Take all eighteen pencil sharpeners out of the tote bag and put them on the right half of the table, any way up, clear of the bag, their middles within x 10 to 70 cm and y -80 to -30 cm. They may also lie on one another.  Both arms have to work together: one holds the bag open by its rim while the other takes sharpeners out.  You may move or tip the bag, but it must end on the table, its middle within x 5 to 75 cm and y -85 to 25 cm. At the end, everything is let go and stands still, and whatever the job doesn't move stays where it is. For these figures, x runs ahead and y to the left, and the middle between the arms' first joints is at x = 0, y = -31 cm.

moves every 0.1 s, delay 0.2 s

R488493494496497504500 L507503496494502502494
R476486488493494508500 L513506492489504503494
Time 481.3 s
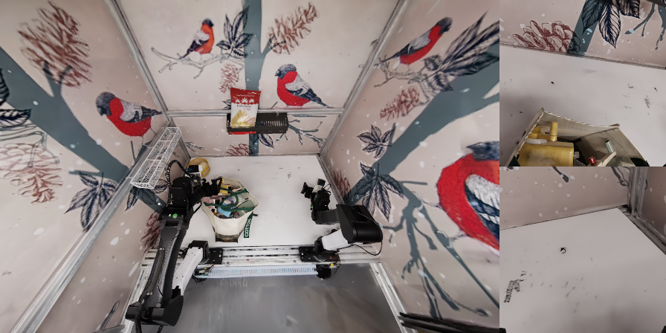C550 R601693380518524595597509479092 L455641354533538586591464481092

R466480484490491511500 L518506489484505505488
R463484483486490512500 L517504487484505506491
R466498482481491511500 L514504486484503506500
R465506479477490511500 L515509483482503508492
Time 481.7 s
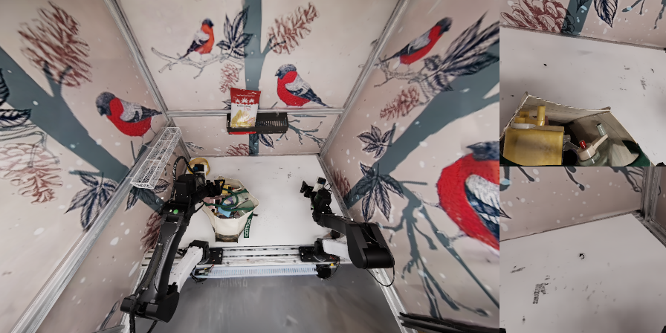C550 R595684377511524596598515485092 L461643352538549579591464479081

R464506477476490511500 L517511481479504510492
R463500476476490510500 L520512479477505513487
R463495475477490510500 L519513478477504514491
R463493474477490509500 L517514477477504516487
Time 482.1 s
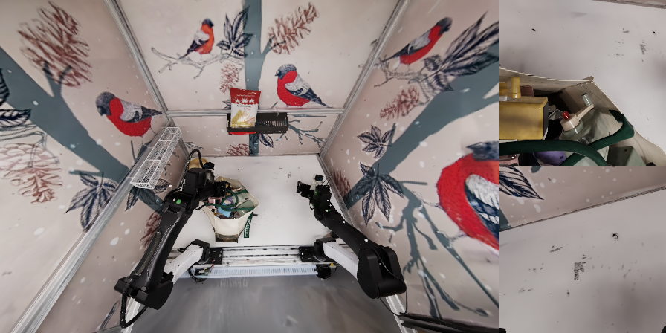C550 R583679372497538592597524493092 L469645348539566564592467478069

R464493473477490509500 L515515476478503518491
R464492472478490508500 L514514476479503519486
R465491471478490507500 L514514476479503520491
R465491472477490505500 L509512478482502519490
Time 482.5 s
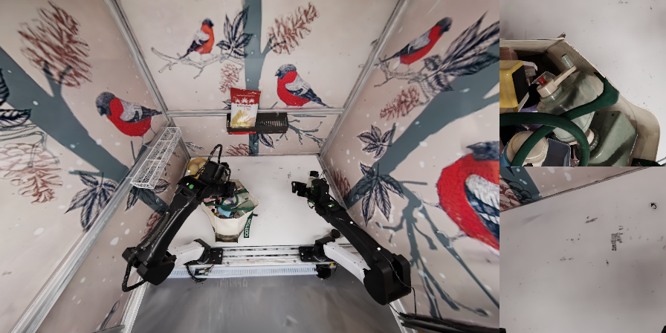C550 R571673367483552583595532500092 L479649343533583544594476475053

R465491472477490504500 L505510481485501518494
R465490472477490503500 L496506485491499513500
R466489470478490503500 L492502490495498508500
R466490470478490501500 L489499494498497505500
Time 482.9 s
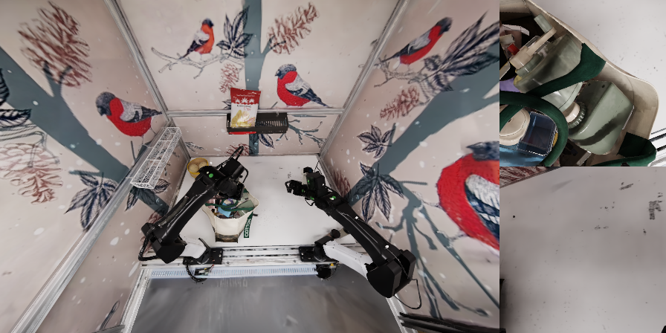C550 R559666361470565570592538504092 L486652338521594527595487472041

R466491469478490500500 L492498496499498503500
R465494469477490499500 L494497498500498503500
R466496468477491498500 L495496498
R466499468477491496471 L496497499
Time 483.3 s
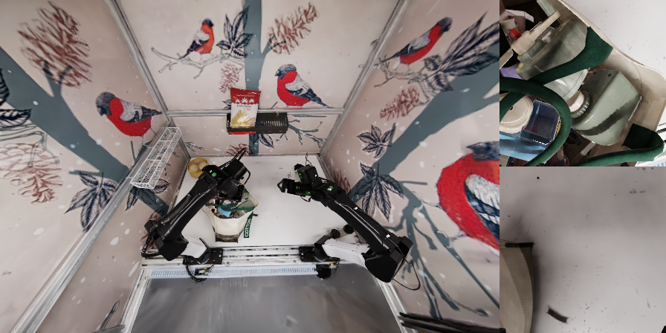C550 R546661355461575553591541508092 L485653336517596524596490473041

R466501467478491495471 L497500499
R470503469480492495484 L499502499
R474505471482494494471
R480505475484496494472
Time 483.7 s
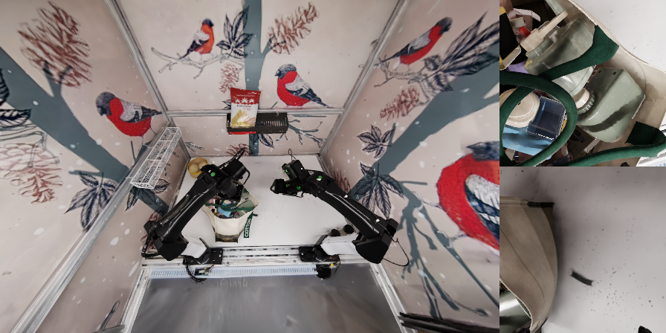C550 R532658348458584534591541511064 L484652336515596524596491475041

R483504478486497494486
R487504481488497494500
R490504483490497495500
R493503485492498495500
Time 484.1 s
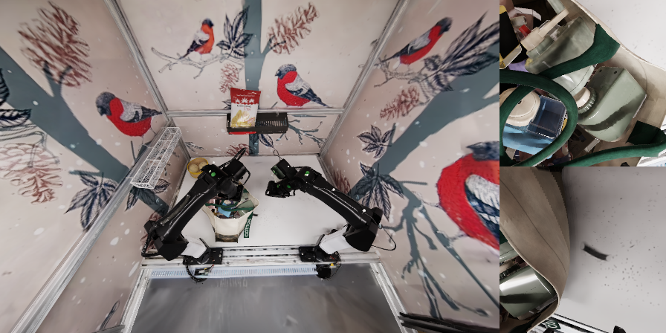C550 R524659342460590520592538511036 L484652336514596524596492475041

R495503487493498496500
R496502489494498497500
R496502490494498497494
R495502490494498497494
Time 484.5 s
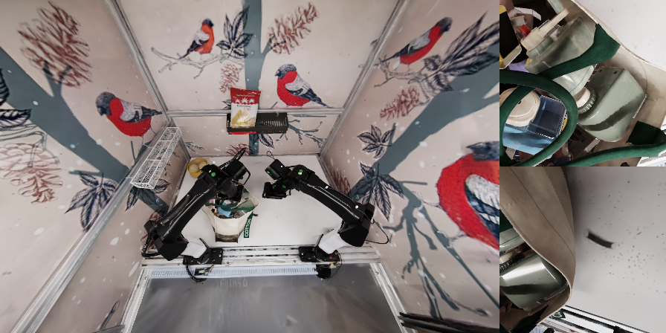C550 R520660339463592514593536511036 L484652336514596524596492475041

R494502489495498496500
R497502490495499497500
R500501492496499497500
R503501494497500497500
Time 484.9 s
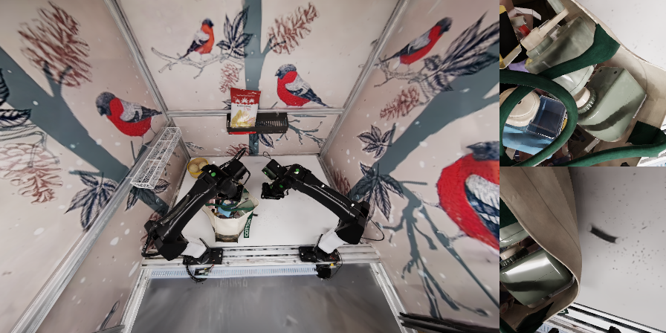C550 R518660338464593510593535511031 L484652336514596524596492475041

R502500495497500498500
R502501495497500498500
R502501495498499498500
R502501496
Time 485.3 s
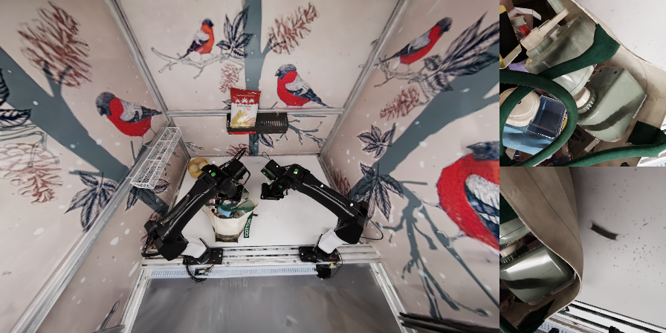C550 R518660338464593509593535510031 L484652336514596524596492475041

R501501497
hold
hold
hold
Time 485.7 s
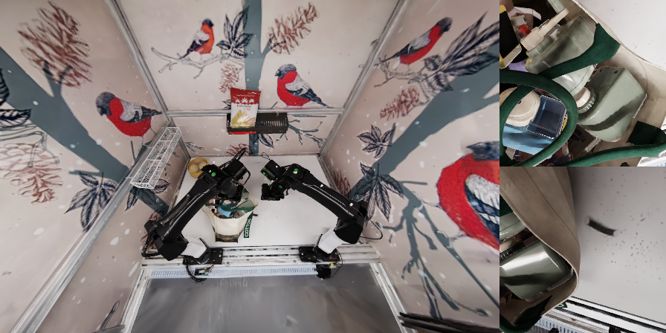C550 R518661337466594508594533510031 L484653336514596524596492475041

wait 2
R495513501
R490527502
R486541503
R483545505
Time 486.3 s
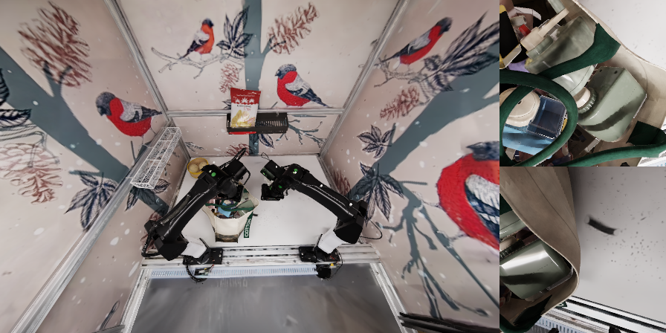C550 R518662336466594507594533511031 L484653336514596524596492475041

R480542508502502502500
R480535510503502503500
R482529510503502503500
R485523509502502503500
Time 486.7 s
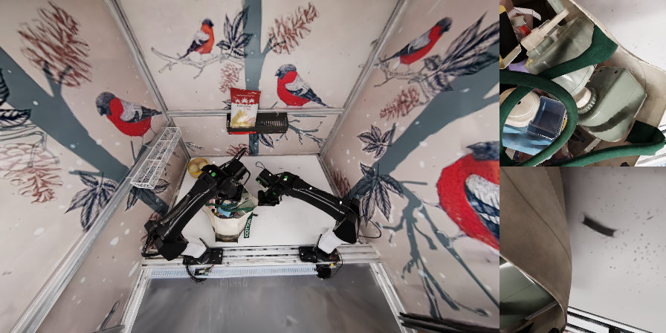C550 R515675335468595505594531511030 L484653336514596524596492475041

R491517506
R497508504
R499505502
R501505502501502500469
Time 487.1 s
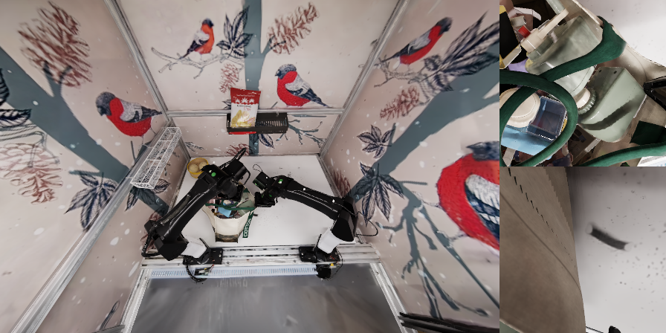C550 R511680337466594506594533512030 L484653336514596524596492475041

R501504501500501499469
R502503500500500499485
R502503496502493498490
R502503495502491497491
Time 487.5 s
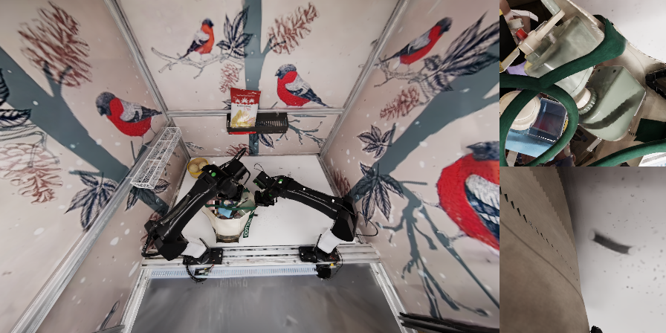C550 R510681339464593508593536503010 L484653336514596524596492475041

R502503495502491497491
R502502495502492497491
R514503494503492501491
R526503494503493505491
R538500493504493506491
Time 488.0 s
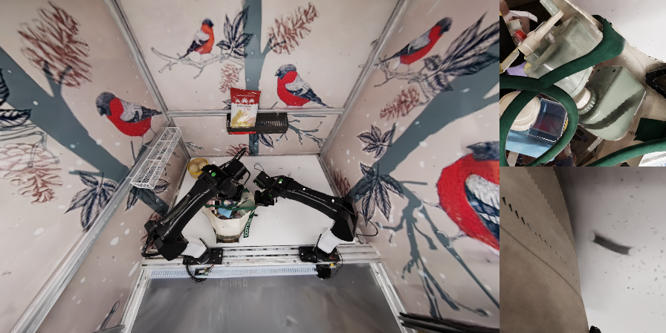C550 R510681339464593508593536502009 L484653336514596524596492475041

R548497493505494504491
R553497494505494500491
R553498497505495498491
R553499499506496496491 L513500498499501499500
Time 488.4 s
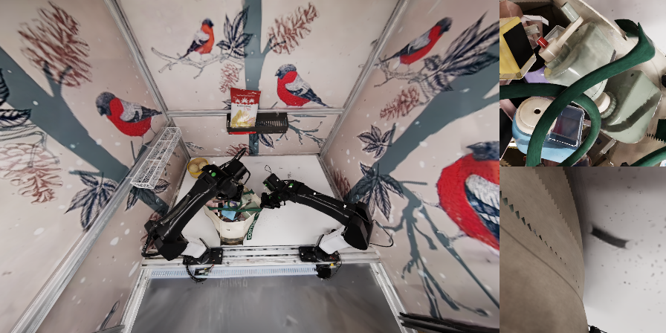C550 R518682336453588506588547503009 L484653336514596524596492475041

R553499498506496495491 L525500496499502498500
R542499498506496494491 L536499496499502497500
R531498498505495493491 L539494497500500496500
R520499500506495493491 L537491498500498495500
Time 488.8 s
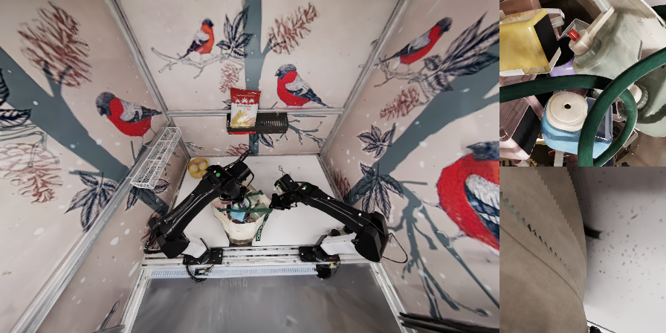C550 R530682335450587507587550503009 L488654334514597521596492472041

R514499500505495494491 L532491499500497495500
R514499500505495494491 L525493499500496496500
R509498501505495492491 L515494500500497497500
R505498502505495490491 L508493501501497497500
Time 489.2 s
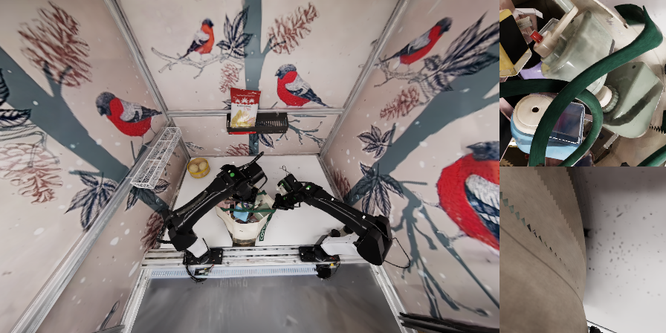C550 R532682335451587507587549503009 L500654333517597520595490470041

R502498503505495489491 L503493502501497497500
R499498503504495489491 L502493502501498497500
R497498503503495491491 L502493501501499498500
R495498502503496493491 L502493501
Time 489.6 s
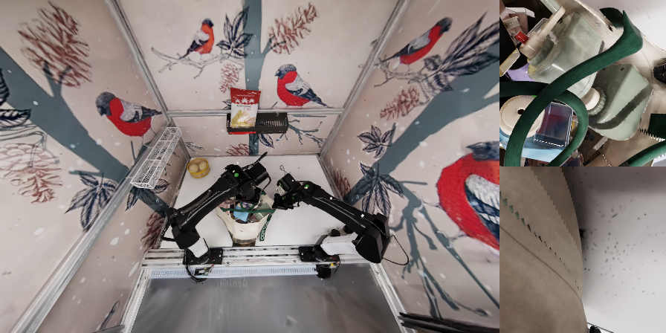C550 R532682335457590508590543503009 L503654333517597519595489472041

R494498502502496494491 L502494501
R492496502502497495491 L501498500
R493495502501497497491
R493495501 L499501499
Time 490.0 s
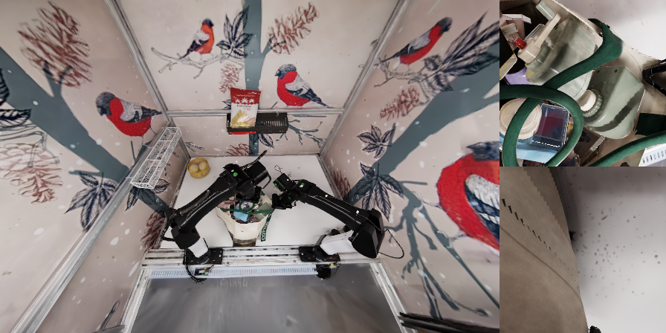C550 R532683336465593508594535505009 L504652333519596521595487472041

R494495501
R494495500501498502491
R494495500501498502491
R494495500501498502491
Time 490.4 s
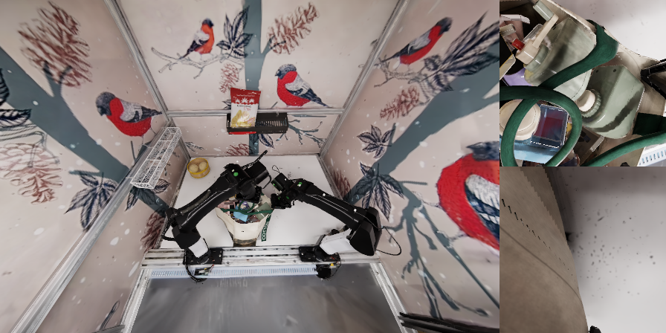C550 R531683336468594508595532506009 L504653333519596521595487472041

R494495500501498502491
R494495500501498502491
R494495500500498502491
R494495500500498502505 L501512500497496503500
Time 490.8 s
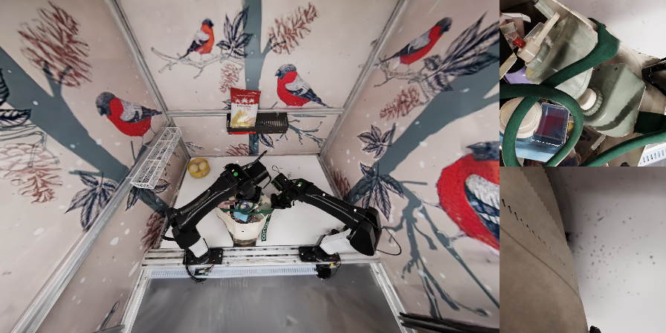C550 R531683336468594508595531506009 L504653333518596520595488472041

R494495500500498503500 L502524499494491506500
R494495500500498503500 L502538499492489508500
R494495500500498503500 L501548500491488509500
R494495500500498503500 L500535501494491506500
R495496500500498503500 L502518503498494502500
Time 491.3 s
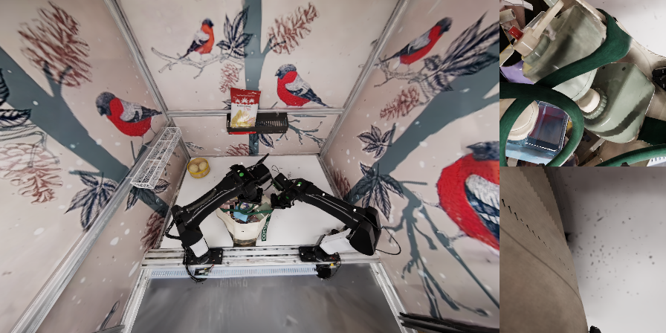C550 R531683336469595508595531506009 L504659333512598515597492479041

R495497500501498503500 L503505503501496499500
R495498500501498503500 L501503502
R495498500500498503500 L500503501
R495498500500498503500 L499503501
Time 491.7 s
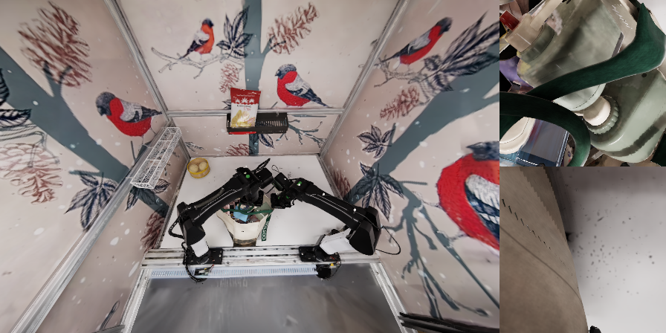C550 R531682336469595508595531506009 L505665333507599512599495485041

R495498500500499503500 L499502501
R495498500 L498501501
R495498500
R495498500
